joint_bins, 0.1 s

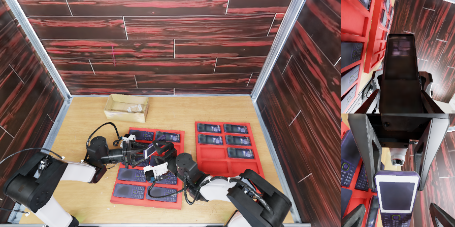R joints 46 85 25 50 0 -80, 284 -13 151, 69 70 -18, 24 1 97, 88. L joints -23 97 29 60 57 -98, 279 33 151, 17 -98 -8, 26 -3 96, 53. Camera -109 -79 879, 63 1 -77, 0 -100 -1

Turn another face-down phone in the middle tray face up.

128 128 128 129 128 128 255 128 128 128 128 127 128 36
